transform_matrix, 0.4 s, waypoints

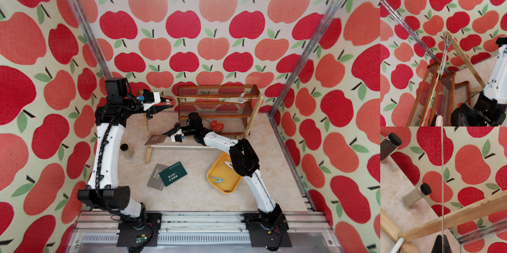R 382 204 201, -16 98 -7, 58 15 80, 1. L 321 146 484, 25 -96 -10, -80 -15 -58, 16. Camera -122 69 882, 64 0 -77, 0 -100 1
right matrix: -0.800 0.578 -0.160 0.382 -0.088 0.152 0.984 0.204 0.593 0.802 -0.071 0.201; gripper: 0.001
left matrix: -0.543 -0.802 0.248 0.321 -0.225 -0.146 -0.963 0.146 0.809 -0.579 -0.101 0.484; gripper: 0.016

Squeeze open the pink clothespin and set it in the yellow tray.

right matrix: -0.902 0.420 -0.104 0.347 -0.019 0.202 0.979 0.228 0.432 0.885 -0.174 0.190; gripper: 0.000
left matrix: -0.505 -0.819 0.271 0.311 -0.292 -0.134 -0.947 0.139 0.812 -0.558 -0.172 0.452; gripper: 0.010
